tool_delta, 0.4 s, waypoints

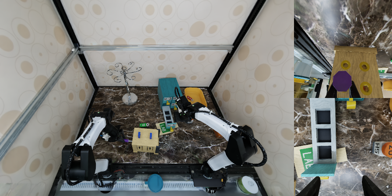R 235 753 447, -3 94 34, 100 0 8, 64. L -147 763 299, 51 85 -13, 10 10 99, 17. Camera 883, 0 76 65, 100 -1 0

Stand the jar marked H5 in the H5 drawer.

R527602518499484502499 L500500500500500500483
